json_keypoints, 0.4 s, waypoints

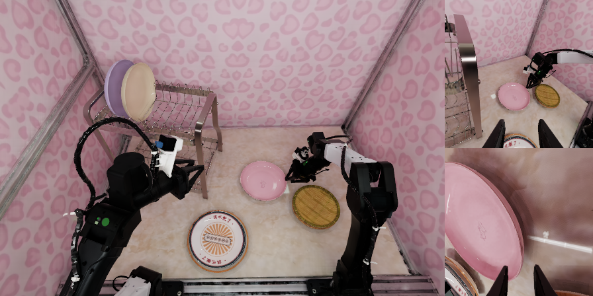R 401 -213 52, 4 49 -87, -10 -87 -49, 25. L 239 140 389, 66 -70 -28, -65 -71 26, 38. Camera -116 64 895, 64 0 -77, -1 -100 -1
{"right": {"points": [396.5, -271.9, 156.9, 403.5, -193.6, 63.5, 399.2, -232.7, 41.3]}, "left": {"points": [160.3, 224.7, 422.8, 220.3, 120.0, 397.0, 257.7, 160.9, 381.7]}}

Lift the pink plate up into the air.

{"right": {"points": [398.2, -257.0, 130.6, 405.8, -175.7, 39.6, 401.3, -215.4, 15.7]}, "left": {"points": [160.2, 224.8, 422.8, 219.8, 119.6, 397.2, 257.9, 161.3, 381.8]}}
